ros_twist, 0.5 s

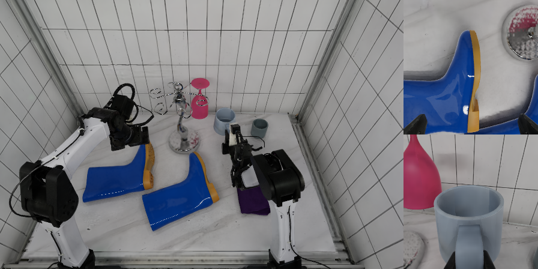R 521 -176 136, 98 18 -2, 18 -98 4, 20. L 423 196 183, 37 -9 -93, 13 -98 15, 92. Camera -136 -57 886, 65 0 -76, 0 -100 0

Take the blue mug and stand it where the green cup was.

right_twist: {linear: {x: 0.085, y: -0.050, z: -0.045}, angular: {x: 0.02, y: 0.07, z: -0.07}}
right_gripper: {position: 0.000}
left_twist: {linear: {x: 0.014, y: 0.012, z: -0.065}, angular: {x: 0.03, y: 0.01, z: -0.17}}
left_gripper: {position: 0.092}
